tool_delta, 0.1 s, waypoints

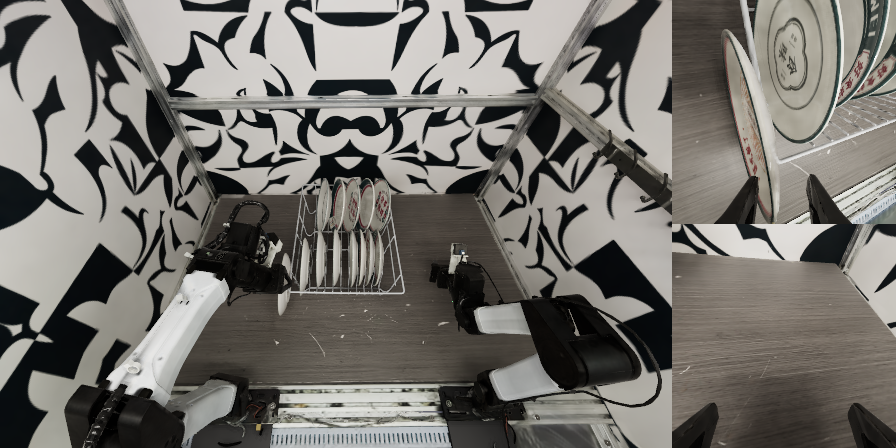R 380 737 426, 20 44 88, 98 -14 -15, 90. L -138 636 308, 40 88 27, 92 -37 -16, 34. Camera 803, 1 78 63, 100 -1 0

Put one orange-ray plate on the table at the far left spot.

L505497507501502500499
